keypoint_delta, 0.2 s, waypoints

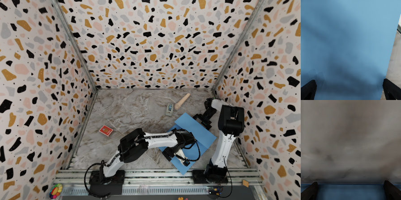R 376 867 456, -31 92 -24, 65 2 -76, 93. L 155 851 261, 4 100 3, -77 5 -64, 94. Camera 882, 1 77 64, 100 -1 0

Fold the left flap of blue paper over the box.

R499496499495498503498499494 L499468519542509500538479500
